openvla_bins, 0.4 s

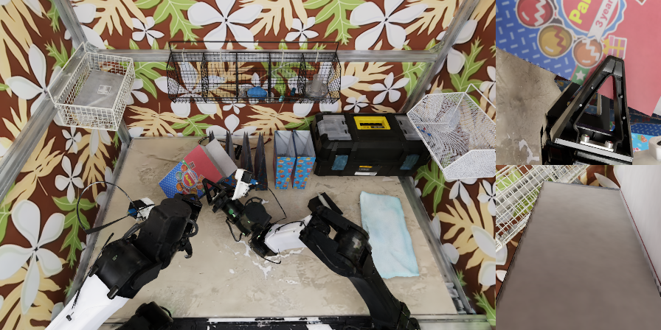R -114 52 830, -67 -70 25, 34 1 94, 44. L -146 114 686, 12 -27 95, 35 -89 -30, 80. Camera 878, 0 -62 -78

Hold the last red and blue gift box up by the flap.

167 132 115 94 129 147 111 152 146 131 153 153 109 214
